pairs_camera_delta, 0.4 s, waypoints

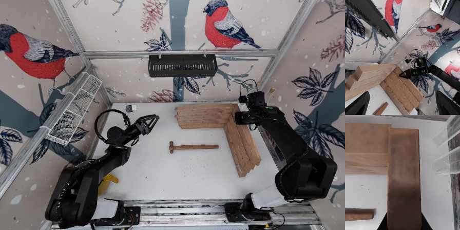R 377 24 765, 7 12 99, 100 -8 -6, 30. L -83 12 640, 82 -55 17, 25 7 -97, 94. Camera 798, -1 -64 -77

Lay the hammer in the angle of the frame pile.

R: position x=+0 y=+3 z=+6 rotation rx=-0.2 ry=+0.0 rz=+0.0 grip=+22 | L: position x=+0 y=-1 z=+0 rotation rx=+0.1 ry=+0.0 rz=+0.0 grip=+1
